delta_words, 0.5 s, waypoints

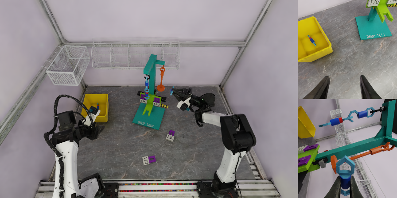R 144 598 546, -92 -21 34, 27 -95 16, 15. L -263 672 367, 30 70 65, 90 2 -43, 52. Camera 877, 1 77 63, 100 -1 0

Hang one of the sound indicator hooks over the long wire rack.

R right 26 up 25 away 82 tipaway 37 cw 7 tipright 12 close 15 L right 0 tipaway 0 close 1
